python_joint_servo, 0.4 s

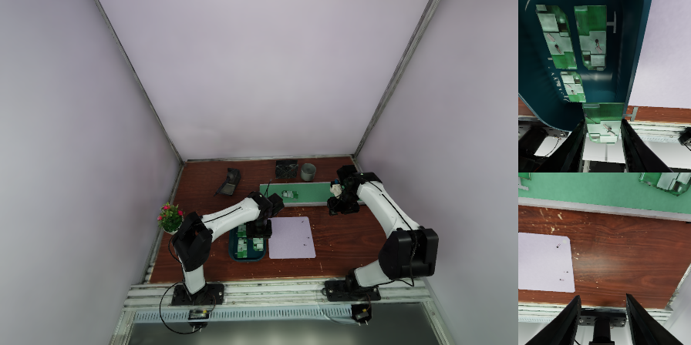R joints 3 87 74 -71 0 -2, 275 -292 147, 4 1 -100, 8 -100 -1, 55. L joints -51 105 83 -74 1 -52, 193 61 104, -11 7 -99, 0 -100 -7, 43. Camera -106 35 898, 64 1 -77, -2 -100 -3
right.servo_j([0.045, 1.515, 1.291, -1.243, 0.003, -0.037])
right.gripper.move(0.055)
left.servo_j([-0.882, 1.832, 1.448, -1.294, 0.019, -0.903])
left.gripper.move(0.043)

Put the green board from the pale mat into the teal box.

right.gripper.move(0.056)
left.servo_j([-0.846, 1.736, 1.310, -1.180, 0.024, -0.875])
left.gripper.move(0.041)
